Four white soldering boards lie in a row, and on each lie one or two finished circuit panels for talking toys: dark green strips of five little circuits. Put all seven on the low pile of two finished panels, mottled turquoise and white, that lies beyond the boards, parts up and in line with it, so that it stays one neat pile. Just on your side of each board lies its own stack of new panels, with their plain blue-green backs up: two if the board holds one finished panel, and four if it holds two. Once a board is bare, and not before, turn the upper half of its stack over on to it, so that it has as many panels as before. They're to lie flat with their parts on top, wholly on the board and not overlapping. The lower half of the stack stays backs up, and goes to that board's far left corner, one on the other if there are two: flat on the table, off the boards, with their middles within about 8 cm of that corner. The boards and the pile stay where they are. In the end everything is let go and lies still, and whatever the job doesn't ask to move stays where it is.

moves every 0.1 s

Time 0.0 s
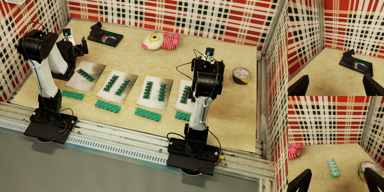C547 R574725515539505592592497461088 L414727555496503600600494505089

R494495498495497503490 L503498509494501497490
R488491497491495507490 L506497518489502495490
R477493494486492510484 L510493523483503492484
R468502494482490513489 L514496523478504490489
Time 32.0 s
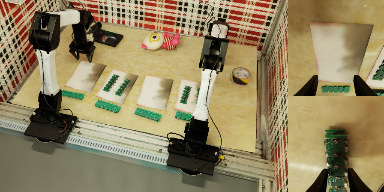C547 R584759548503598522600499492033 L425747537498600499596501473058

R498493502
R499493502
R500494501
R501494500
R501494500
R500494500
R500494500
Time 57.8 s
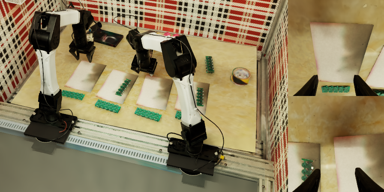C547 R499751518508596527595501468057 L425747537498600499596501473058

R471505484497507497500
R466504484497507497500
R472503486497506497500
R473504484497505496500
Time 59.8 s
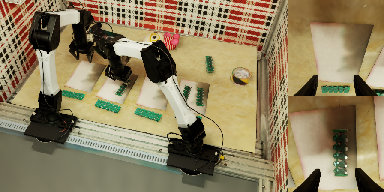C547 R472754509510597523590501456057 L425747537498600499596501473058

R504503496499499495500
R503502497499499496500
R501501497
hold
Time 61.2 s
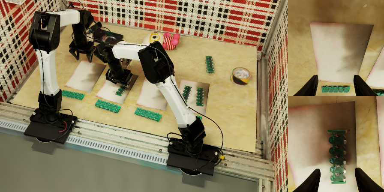C547 R473759509514597522590497456057 L425747537498600499596501473058

R503517503
R503514503
R504514502
R504515502
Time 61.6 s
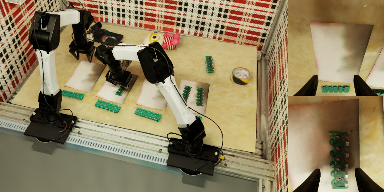C547 R472762510514597522590497456057 L425747537498600499596501473058

R505516501
R504513501
R505510501
R505508501
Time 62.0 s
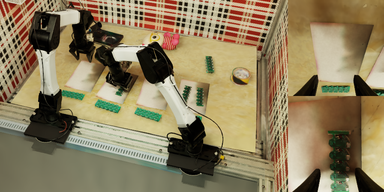C547 R472764510514597522590497456057 L425747537498600499596501473058

R505507501
R505507501
R505507501
R504506500
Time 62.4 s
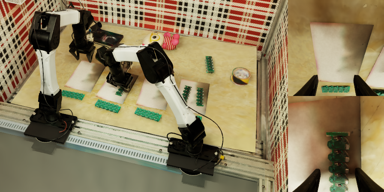C547 R473765510514597522589497455057 L425747537498600499596501473058

R502504500
R501503500
R501503500
R501503499
R501503500
R501503499
R501503499
R501503499
R501503500
R501503499
R501503499
R501502500499500500489
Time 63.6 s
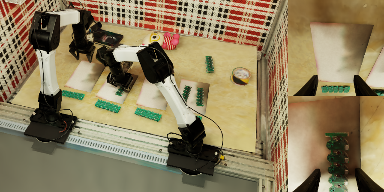C547 R473765510514597522589497455057 L425747537498600499596501473058

R500501500499501500489
R501500500499501499488
R503500499499500498493
R503500499499501498491
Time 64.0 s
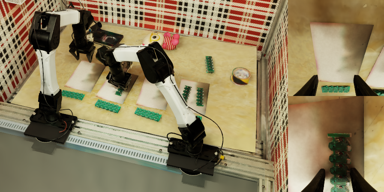C547 R472765511512597523589499455041 L425747537498600499596501473058

R503500498499501498494
R502500498499500498492
R502500498499500498495
R503500498499500498491
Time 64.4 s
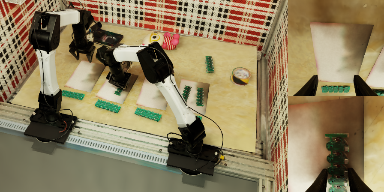C547 R472765511512597523589499455033 L425747537498600499596501473058

R503500498499501498492
R503500498499500498492
R502500498
R508489500
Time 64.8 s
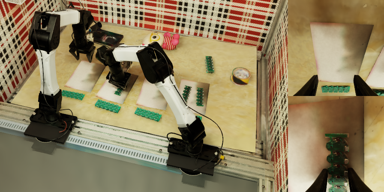C547 R473765511513597522589498455033 L425747537498600499596501473058

R514478502500498499490
R526473507500497500490
R536469512501496501490
R542465517502496502490
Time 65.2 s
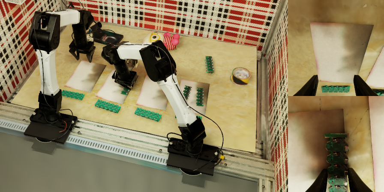C547 R483764512518597517589491456033 L425747537498600499596501473058

R538463520504494504490
R530464520506492506490
R528467519507490507490
R527469521507490508490
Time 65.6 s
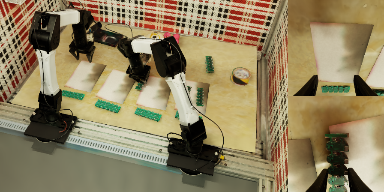C547 R499760515520597514590487459033 L425747537498600499596501473058

R526470524508490508490
R525471526508491509490
R525472525509490509490
R525472525509490509490
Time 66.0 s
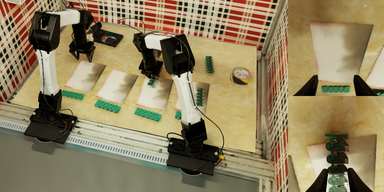C547 R513758519518597513592488463033 L425747537498600499596501473058

R526472525509490508490
R526472527510490508490
R526473527510489508490
R527473526510489507490
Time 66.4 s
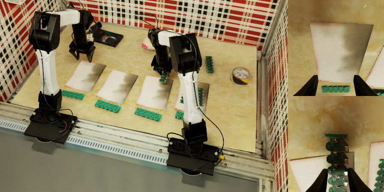C547 R526757524516598513594489467033 L425747537498600499596501473058

R527472527510489507490
R527471528511489507490
R527470530512489507490
R527469533512489506490
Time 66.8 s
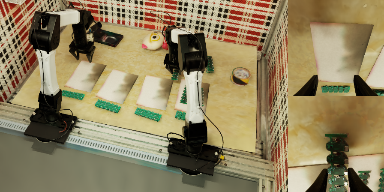C547 R540756526513598512595491472033 L425747537498600499596501473058

R528469535513489506490
R528472534512489505490
R529479531509489505490
R530484529508490504490
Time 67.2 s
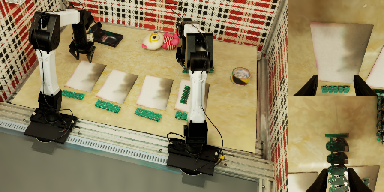C547 R553751533510598517597494476033 L425747537498600499596501473058

R530487528507490504490
R531486527507489504490
R531485528508489504490
R532484528508489504490
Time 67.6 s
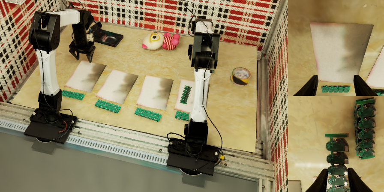C547 R567751538509598517598495481033 L425747537498600499596501473058

R531486527507489504490
R530487527507490503490
R525488524507490503490
R515488519507491503490
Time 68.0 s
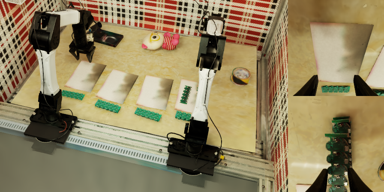C547 R580752543507598517599495485033 L425747537498600499596501473058

R510490518507492503490
R507492518508492503490
R506493520508493503490
R504492518508494503490
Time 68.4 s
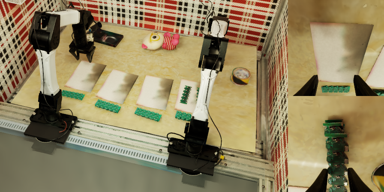C547 R584754544505599516599496489033 L425747537498600499596501473058

R500493518509496503490
R496493516509496503490
R494494516509496502490
R494494516509497502490
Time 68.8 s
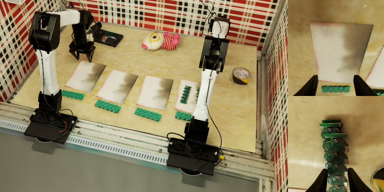C547 R585756544504599515600497491033 L425747537498600499596501473058

R494495517510497502490
R495494518510497502490
R495494519511497502490
R495490520511497502490
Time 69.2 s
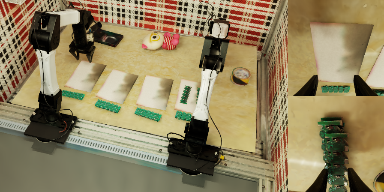C547 R585758543504599514600497491033 L425747537498600499596501473058

R495489519511497502490
R495487519511497502490
R495487519511498502490
R495487519511498502490
R495486519511498502490
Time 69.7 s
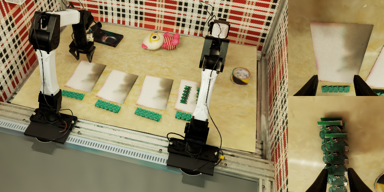C547 R585759543503599515600498491033 L425747537498600499596501473058

R495487518510498501490
R497486517509498500490
R499486512507498499490
R499487507505499499490
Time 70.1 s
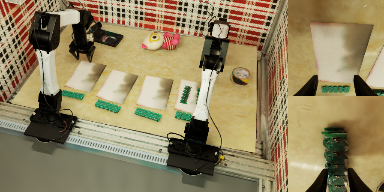C547 R585758547502598522600500492033 L425747537498600499596501473058

R499488503503499499490
R499490501
R500494499
R499499499
